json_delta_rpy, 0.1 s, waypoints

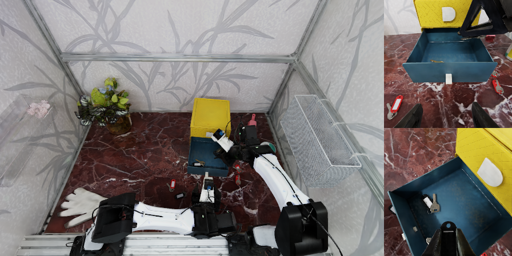R 328 -177 185, 43 56 -71, 79 -62 -1, 20. L 189 -119 147, 93 -7 -35, -8 -100 -1, 64. Camera -108 -49 898, 63 -1 -78, 0 -100 1

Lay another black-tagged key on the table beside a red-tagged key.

{"right": {"position": {"x": -51.1, "y": -36.2, "z": 11.9}, "rotation": {"roll": 1.7, "pitch": -1.6, "yaw": 4.9}, "grip": 0.18}, "left": {"position": {"x": 0.3, "y": 0.5, "z": 0.3}, "rotation": {"roll": 0.0, "pitch": 0.2, "yaw": -0.1}}}
